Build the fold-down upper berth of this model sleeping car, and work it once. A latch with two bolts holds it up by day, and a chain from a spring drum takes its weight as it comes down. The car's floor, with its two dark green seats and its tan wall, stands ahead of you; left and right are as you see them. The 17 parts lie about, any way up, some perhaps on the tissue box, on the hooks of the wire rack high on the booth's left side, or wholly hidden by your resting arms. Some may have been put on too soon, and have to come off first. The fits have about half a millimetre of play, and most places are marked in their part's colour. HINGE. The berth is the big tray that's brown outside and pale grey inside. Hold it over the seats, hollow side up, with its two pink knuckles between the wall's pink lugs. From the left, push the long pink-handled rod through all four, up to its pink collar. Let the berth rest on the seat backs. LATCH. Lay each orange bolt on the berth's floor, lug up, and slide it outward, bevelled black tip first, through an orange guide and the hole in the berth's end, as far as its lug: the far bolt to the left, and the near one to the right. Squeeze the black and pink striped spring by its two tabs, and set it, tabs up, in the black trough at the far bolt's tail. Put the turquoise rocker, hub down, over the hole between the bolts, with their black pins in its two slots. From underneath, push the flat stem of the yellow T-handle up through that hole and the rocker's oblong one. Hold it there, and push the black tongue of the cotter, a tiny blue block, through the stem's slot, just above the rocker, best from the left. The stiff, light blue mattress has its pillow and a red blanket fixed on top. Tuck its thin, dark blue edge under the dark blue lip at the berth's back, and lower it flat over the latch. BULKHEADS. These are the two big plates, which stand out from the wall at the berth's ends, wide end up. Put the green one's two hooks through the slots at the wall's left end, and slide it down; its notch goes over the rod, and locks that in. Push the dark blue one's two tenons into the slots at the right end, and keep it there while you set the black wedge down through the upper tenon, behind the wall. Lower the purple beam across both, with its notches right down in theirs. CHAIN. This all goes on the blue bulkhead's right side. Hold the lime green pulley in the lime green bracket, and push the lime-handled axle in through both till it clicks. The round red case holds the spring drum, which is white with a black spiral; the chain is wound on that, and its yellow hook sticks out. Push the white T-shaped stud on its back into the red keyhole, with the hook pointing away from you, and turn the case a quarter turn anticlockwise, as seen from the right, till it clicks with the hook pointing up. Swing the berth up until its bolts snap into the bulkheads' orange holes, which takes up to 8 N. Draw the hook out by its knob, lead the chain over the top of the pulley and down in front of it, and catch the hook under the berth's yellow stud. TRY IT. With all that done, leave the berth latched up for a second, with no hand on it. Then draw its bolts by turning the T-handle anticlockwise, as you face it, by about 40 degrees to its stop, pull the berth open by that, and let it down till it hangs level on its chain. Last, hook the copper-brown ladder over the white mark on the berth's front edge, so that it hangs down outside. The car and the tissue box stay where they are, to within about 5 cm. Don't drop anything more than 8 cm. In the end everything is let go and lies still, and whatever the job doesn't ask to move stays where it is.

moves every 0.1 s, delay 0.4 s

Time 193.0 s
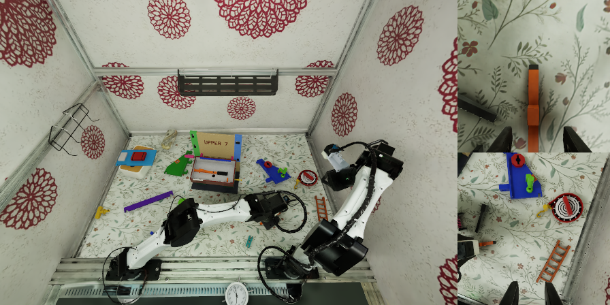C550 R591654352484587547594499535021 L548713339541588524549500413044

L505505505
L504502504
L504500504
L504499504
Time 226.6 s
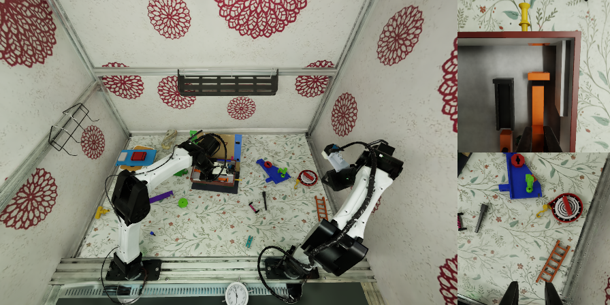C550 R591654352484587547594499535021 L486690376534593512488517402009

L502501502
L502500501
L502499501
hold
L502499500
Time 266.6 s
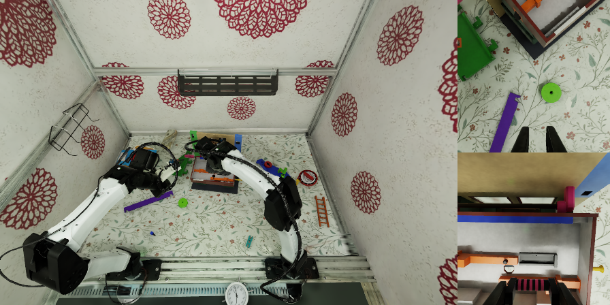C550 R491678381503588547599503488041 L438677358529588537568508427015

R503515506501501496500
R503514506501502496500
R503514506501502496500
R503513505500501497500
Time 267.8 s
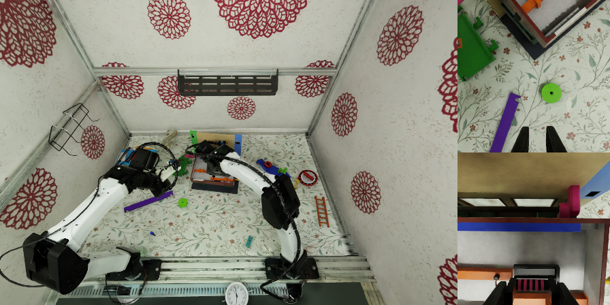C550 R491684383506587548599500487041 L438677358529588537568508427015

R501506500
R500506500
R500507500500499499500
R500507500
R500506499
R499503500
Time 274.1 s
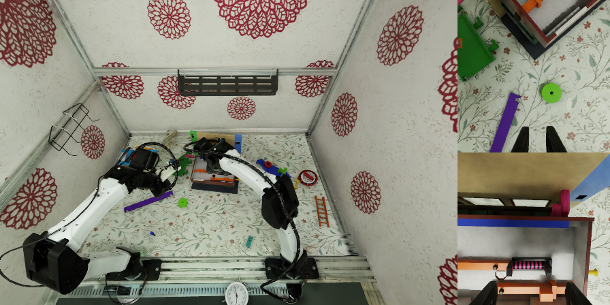C550 R492679382509588547599496489057 L438677359529588537568509427015

R500497501
R500497501
R500497501
R500497501
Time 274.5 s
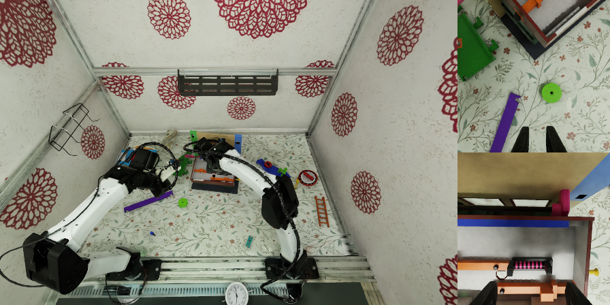C550 R492679382509588548599497488057 L438677359529588537568509427015

R500497501
R500497500
R500498500
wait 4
R505500486498501502494
R511500472496502503494
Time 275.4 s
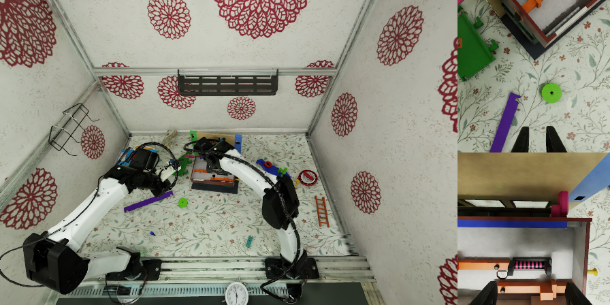C550 R492678382508587548599497488057 L438677359529588537568509427015

R516501459494503505500
R511503468494503505500
R510510467493503505500
R511518464491504504500
R514523455488504504500
R509516465491503504500
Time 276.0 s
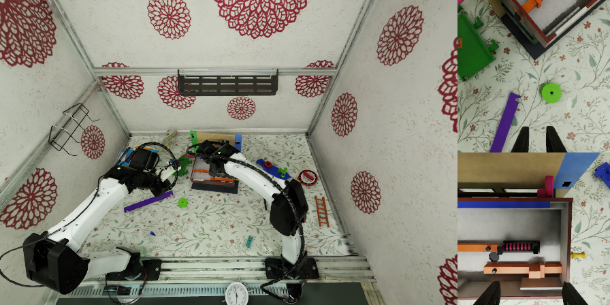C550 R496675375507588548599500486052 L438677359529588537568509427015

R509516465491504504500
R511520462490504503500
R515526455488505503500
R511521464490504503500
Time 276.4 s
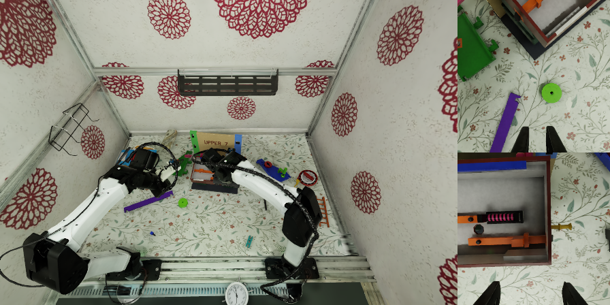C550 R500677364505590544599502483052 L438677359529588537568509427015

R511521465491505503500
R512523463490505502500
R515528456489506501500
R511522465490505501500
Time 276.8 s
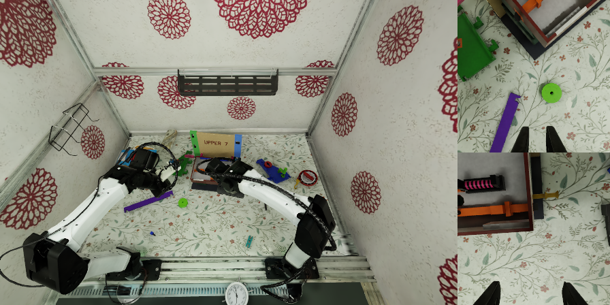C550 R504679354503592539598505480052 L438677359529588537568509427015

R512523465490506501500
R514526462490506500500
R518531455489506499500
R513524464491505500500
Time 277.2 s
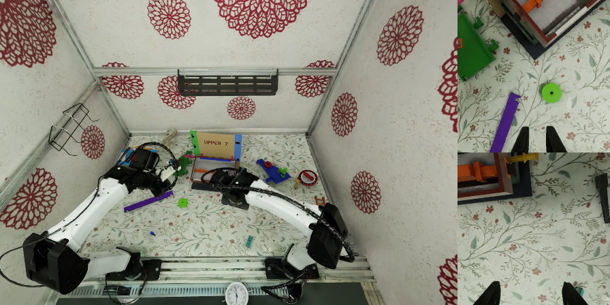C550 R508683343502594535597506476052 L438677359529588537568509427015

R513525467491507499500
R514528465491507499500
R517533460490507498500
R514527466491507498500
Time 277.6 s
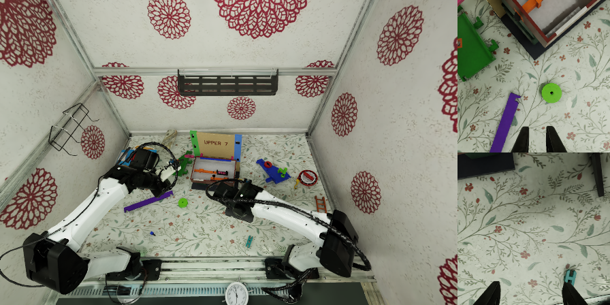C550 R511688333502595530596506472052 L438677359529588537568509427015

R512524472492507498500
R511523475492506498500
R512524476492505497500
R512521478493505497500
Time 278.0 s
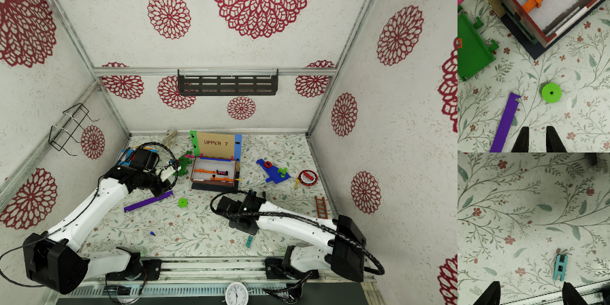C550 R515694323503597526595506468052 L438677359529588537568509427015

R510518481493504498500
R510517483494504497500
R510516484494504497500
R509516485494503496500
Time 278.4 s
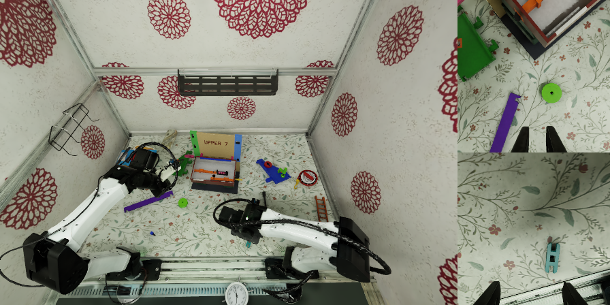C550 R517698317503597523593505464052 L438677359529588537568509427015

R510516485494503496500
R510515485494503496500
R510514487494502496500
R509512489494502496500
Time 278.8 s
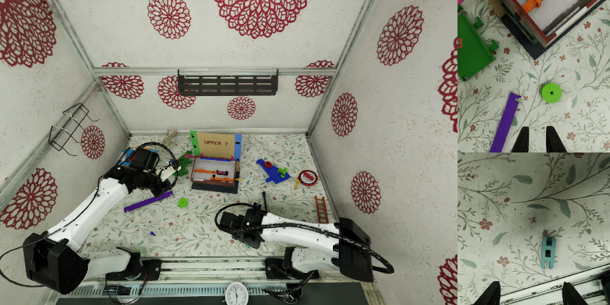C550 R517701314503598522592506462052 L438677359529588537568509427015

R509511491495501496500
R509510492495501496500
R510510492495501496500
R510510492495501496500
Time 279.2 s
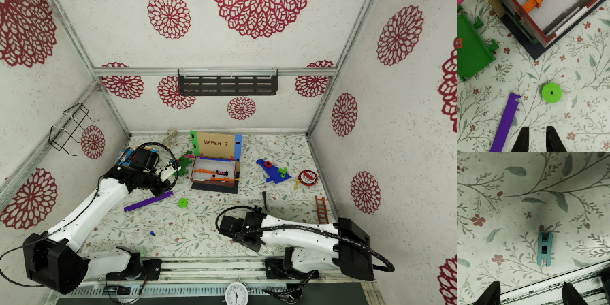C550 R518702312503598521592505461052 L438677359529588537568509427015

R508508493496501496500
R505505495497501497500
R504503497498500498500
R504503498
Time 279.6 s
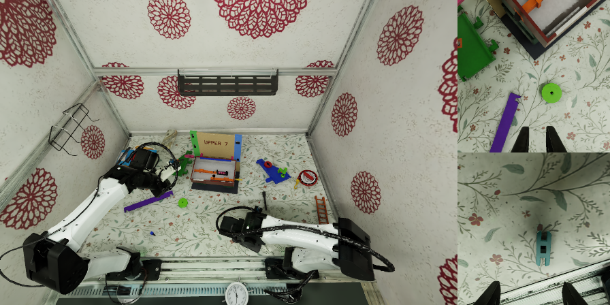C550 R518703312504598519592504460052 L438677359529588537568509427015

R503502499
R502500500
hold
hold
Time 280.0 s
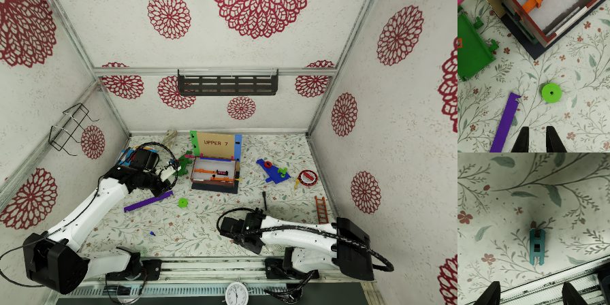C550 R519704310505598517591502459052 L438677359529588537568509427015

hold
hold
hold
R500510501
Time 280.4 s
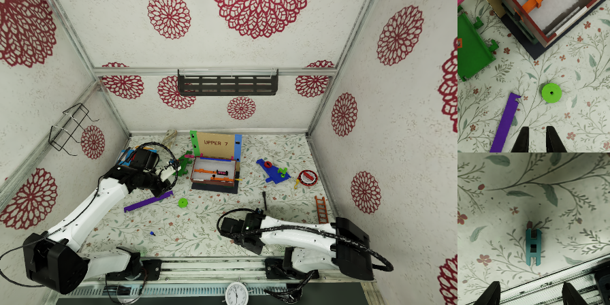C550 R520705310506599516591501459052 L438677359529588537568509427015

R500518502
R500522502
R497520503
R493516505502499503500
R493513505502499504500
R494511505502499503500
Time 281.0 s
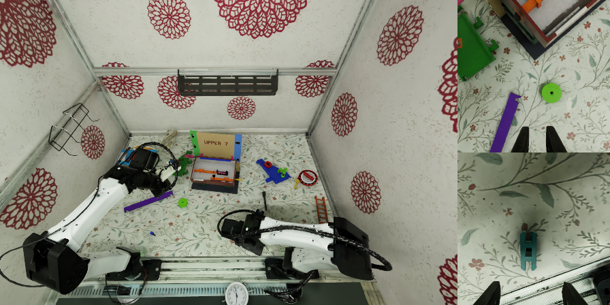C550 R522708310508598515591498459052 L438677359529588537568509427015

R495509505501499503500
R495509506
R496510506
R497510505
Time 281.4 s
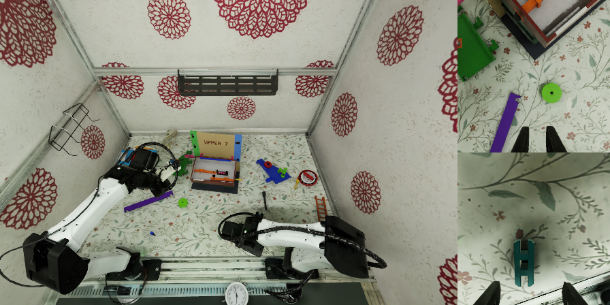C550 R522713310509598515592498460052 L438677359529588537568509427015

R497507504
R496504503
R496502503
R497502502
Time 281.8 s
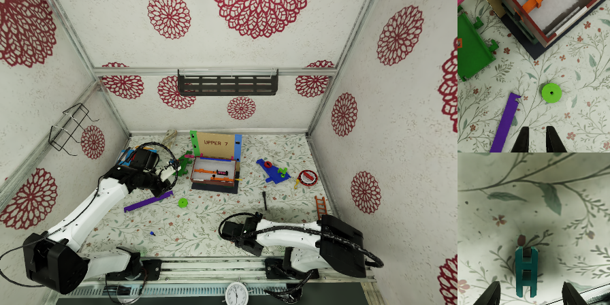C550 R522716310508599515592499460052 L438677359529588537568509427015

R498502502
R498502502
R498501502
R499500502
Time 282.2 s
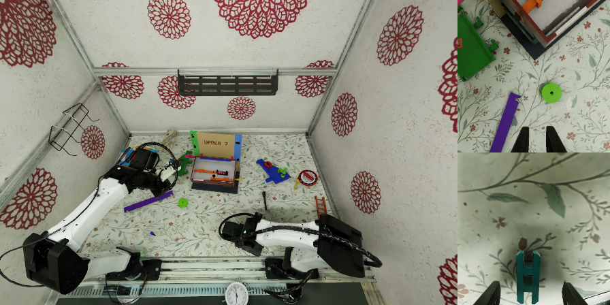C550 R521717311507599515592499460052 L438677359529588537568509427015

hold
hold
hold
hold
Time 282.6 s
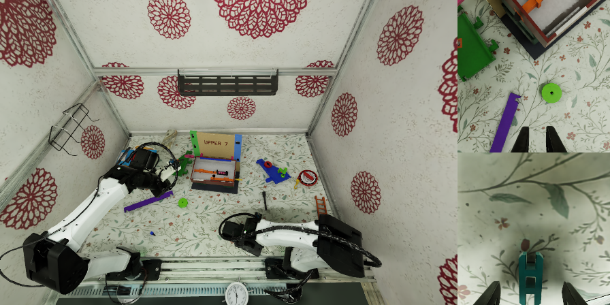C550 R521717311506599516592500461052 L438677359529588537568509427015

R500500500501500500460
R500500500501500500460
R500500500501501500467
R500500500501501500483
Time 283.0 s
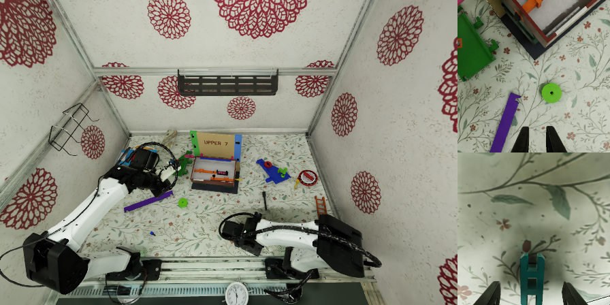C550 R521717311506599516592501461052 L438677359529588537568509427015

R500500500501501500483
R500500500501501500483
hold
hold
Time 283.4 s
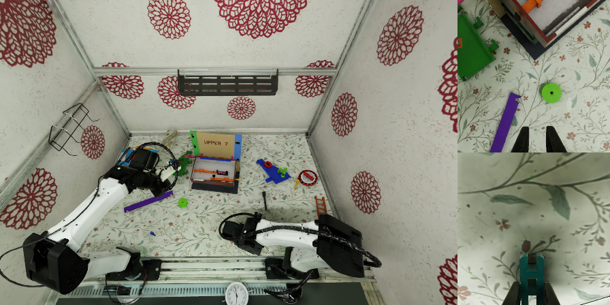C550 R521717311506599516592501461017 L438677359529588537568509427015

hold
hold
hold
hold
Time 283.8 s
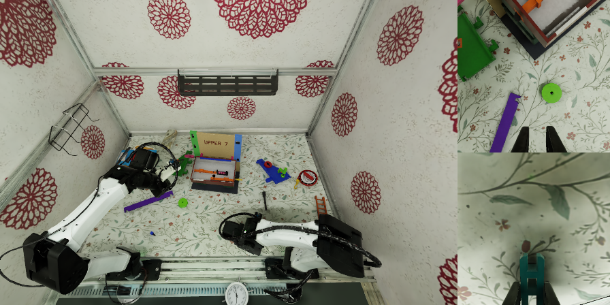C550 R521717311506599516592501460017 L438677359529588537568509427015

hold
R500488500
R500477500
R500466500
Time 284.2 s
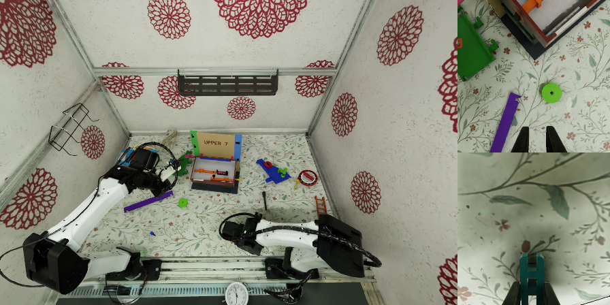C550 R521717311506598516591501459017 L438677359529588537568509427015

R498460501
R501471500
R505484499
R506493498498499497490
R503494499
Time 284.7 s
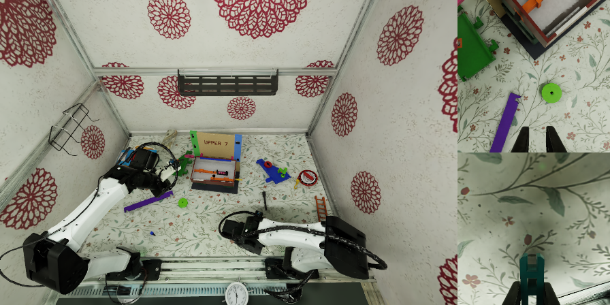C550 R520712312505598517591502459017 L438677359529588537568509427015

R500494500
R499494500
R498495500
R498497500
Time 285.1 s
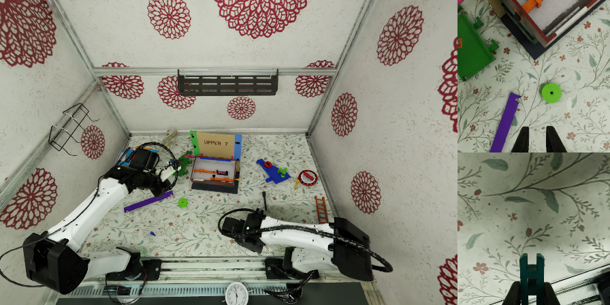C550 R521707311506598517591501459017 L438677359529588537568509427015

R499498500
hold
hold
hold
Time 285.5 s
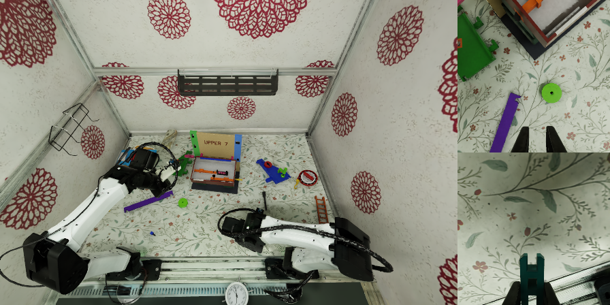C550 R521706311507598517592500460017 L438677359529588537568509427015

hold
hold
R489485515500497500490
R480470531501493500490
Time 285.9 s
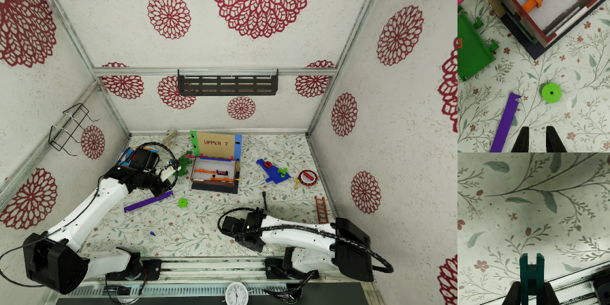C550 R521706311507598517592501461017 L438677359529588537568509427015

R471461545503489499490
R471463548503485496490
R479473542502484494490
R484480537502485493490
R487484533502486493490
R492490524502489494490
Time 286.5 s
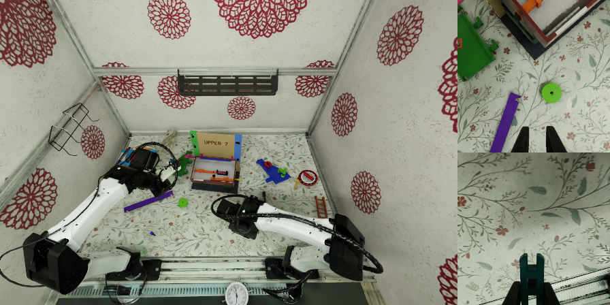C550 R513695322502598519593505463017 L438677359529588537568509427015

R490491526502490494490
R488491529502490494490
R482488536503490495490
R487493529503492496490
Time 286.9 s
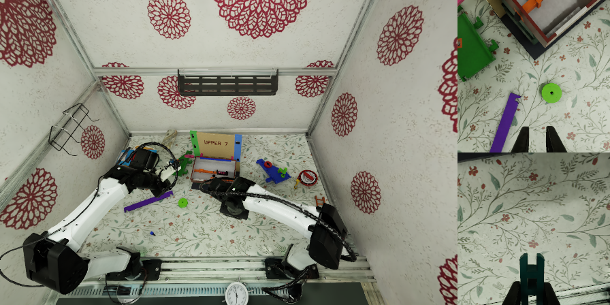C550 R505687334501598521597504475017 L438677359529588537568509427015

R488494528503492495490
R487494530503491495490
R481491537503490495490
R486496530503492496490
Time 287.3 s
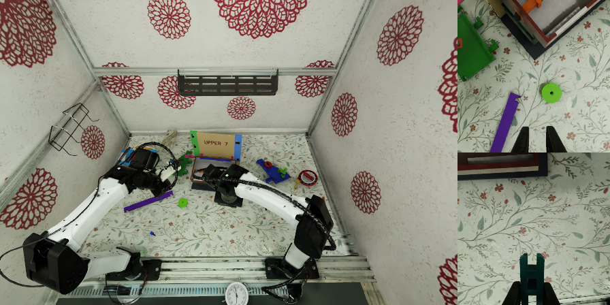C550 R500682344501597522599503484017 L438677359529588537568509427015

R487498529502492495490
R486499530502491494490
R482498534502491495490
R481501537503491495490
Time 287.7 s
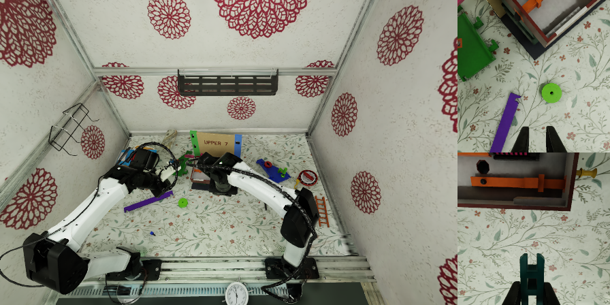C550 R494677353499597525600503492017 L438677359529588537568509427015

R484504534502491495490
R489506525502493495490
R491510522501493495490
R492511520501494495490
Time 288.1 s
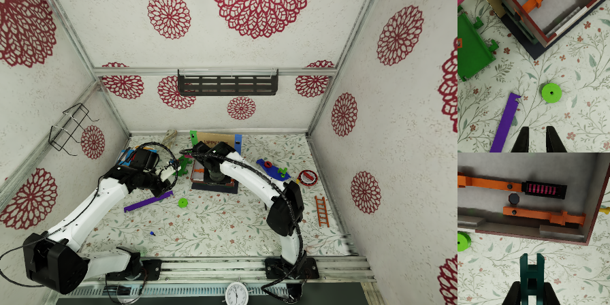C550 R488674363499596526600502500017 L438677359529588537568509427015

R490512521501495496490
R493517517501497497490
R497520511501498497490
R499520509501499497490
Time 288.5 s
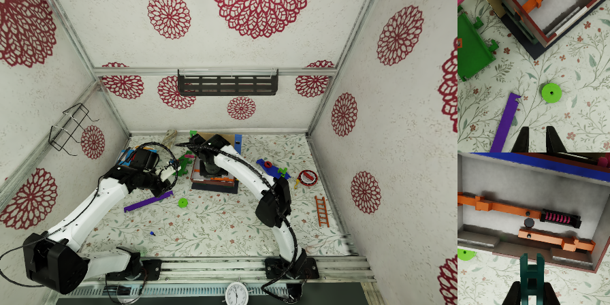C550 R484674370498596528600500507017 L438677359529588537568509427015

R498520509
R496517510
R496518510
R496518510
